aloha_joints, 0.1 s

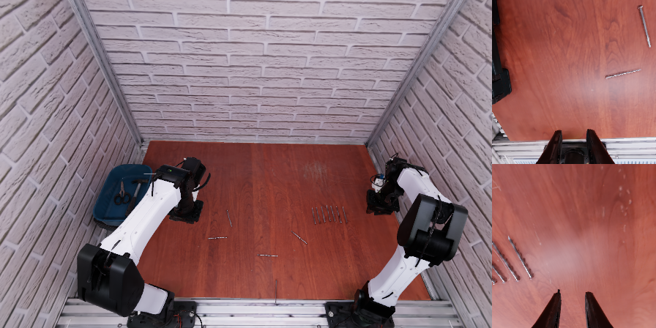R joints -21 108 83 -65 -1 -6, 327 -432 76, -1 1 -100, -27 -96 0, 22. L joints -17 83 75 -79 -6 -7, 247 246 163, 6 10 -99, -18 -98 -11, 23. Camera -106 74 887, 63 -2 -78, 0 -100 3
[-0.302, 1.457, 1.310, -1.386, -0.112, -0.119, 0.26, -0.375, 1.888, 1.445, -1.129, -0.010, -0.103, 0.25]

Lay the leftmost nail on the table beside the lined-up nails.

[-0.387, 1.504, 1.330, -1.383, -0.086, 0.033, 0.25, -0.375, 1.888, 1.445, -1.128, -0.010, -0.103, 0.25]
